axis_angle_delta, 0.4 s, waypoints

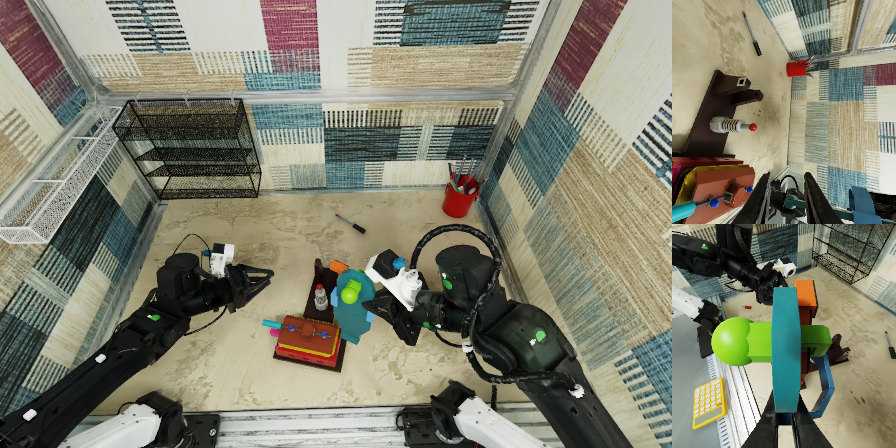R 140 -124 343, 37 78 -50, 88 -47 -7, 10. L 261 89 230, 48 -81 -34, 6 -35 93, 27. Camera -122 -65 881, 63 0 -77, -3 -100 -2

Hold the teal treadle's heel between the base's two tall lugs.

right position: -2.2 0.9 1.1; rotation: 0.14 -0.89 0.44 21.3; gripper: 0.0
left position: -0.8 -2.2 0.0; rotation: -0.34 0.92 -0.18 26.2; gripper: 2.6
